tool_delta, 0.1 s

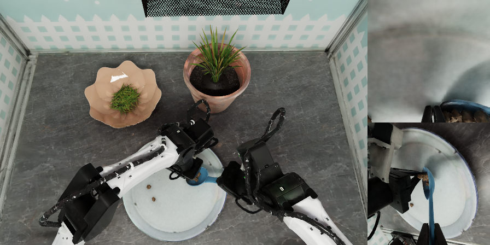R 95 779 172, -47 85 24, 74 52 -43, 4. L -2 897 229, 9 99 -6, 86 -11 -50, 0. Camera 916, -1 91 40, 100 1 0

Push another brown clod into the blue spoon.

R499499498498500500496 L500517485497500500500
